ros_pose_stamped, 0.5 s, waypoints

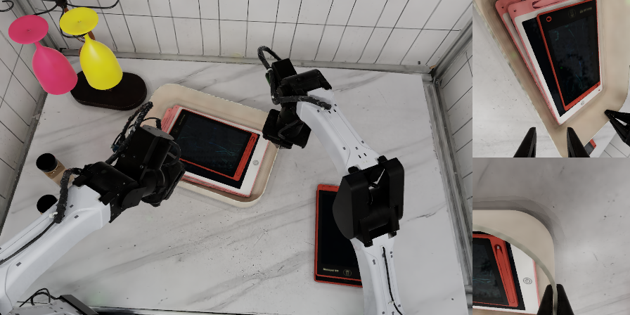R 438 -101 72, 1 8 -100, -30 -95 -7, 3. L 317 137 138, 47 -24 -85, 69 -51 52, 27. Camera 14 -3 877, 43 1 -90, 5 -100 1
right_pose: {position: {x: 0.4376, y: -0.1014, z: 0.0718}, orientation: {x: -0.987, y: 0.153, z: 0.002, w: 0.038}}
right_gripper: {position: 0.0026}
left_pose: {position: {x: 0.3169, y: 0.1371, z: 0.1379}, orientation: {x: 0.854, y: 0.444, z: 0.157, w: 0.222}}
left_gripper: {position: 0.0271}

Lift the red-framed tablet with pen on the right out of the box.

right_pose: {position: {x: 0.4376, y: -0.1013, z: 0.0718}, orientation: {x: -0.987, y: 0.153, z: 0.002, w: 0.039}}
right_gripper: {position: 0.0000}
left_pose: {position: {x: 0.3685, y: 0.1627, z: 0.1149}, orientation: {x: 0.863, y: 0.482, z: 0.085, w: 0.129}}
left_gripper: {position: 0.0281}
